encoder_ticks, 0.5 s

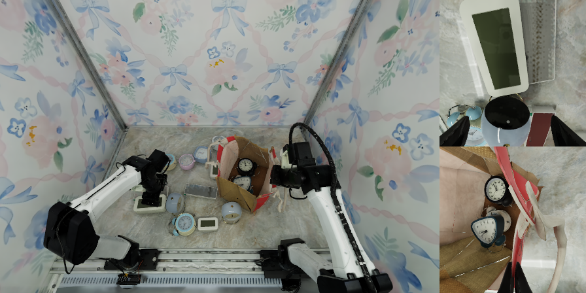R joints 8 61 71 -70 -7 18, 242 -254 246, 47 18 -86, -9 -96 -26, 3. L joints -22 81 62 -68 -3 -107, 227 221 117, 5 3 -100, 99 -9 5, 87. Camera -120 -42 884, 63 0 -78, 0 -100 0
2134,2745,2857,1254,1970,2253,3,1795,2968,2755,1271,2018,827,87

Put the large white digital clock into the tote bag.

2134,2745,2857,1254,1970,2253,0,1860,2963,2702,1306,2046,819,86
